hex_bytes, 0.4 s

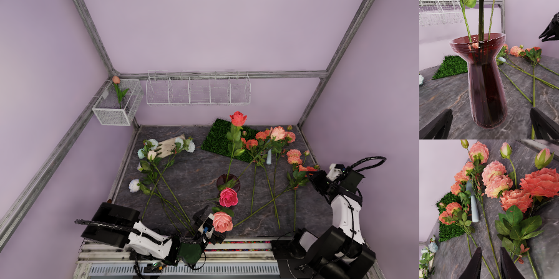R 467 735 402, -12 59 80, 59 69 -42, 23. L 22 729 220, 55 6 83, 83 10 -56, 93. Camera 878, -1 76 65, 100 1 0

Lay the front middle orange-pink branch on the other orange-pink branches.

800800800800800800C0080C8017FC8027F1801000
